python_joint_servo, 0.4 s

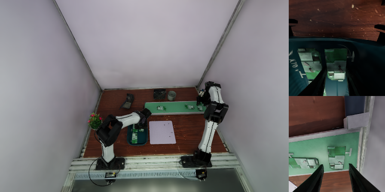R joints -22 142 135 -79 1 -13, 452 -484 68, 0 1 -100, -16 -99 -1, 55. L joints -42 108 67 -43 -6 -42, 268 85 19, 12 1 -99, 1 -100 -1, 43. Camera -106 35 898, 64 1 -77, -2 -100 -3
right.servo_j([-0.381, 2.476, 2.351, -1.380, 0.010, -0.223])
right.gripper.move(0.055)
left.servo_j([-0.726, 1.879, 1.161, -0.752, -0.109, -0.740])
left.gripper.move(0.043)

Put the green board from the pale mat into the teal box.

right.gripper.move(0.056)
left.servo_j([-0.726, 1.880, 1.161, -0.751, -0.109, -0.745])
left.gripper.move(0.057)
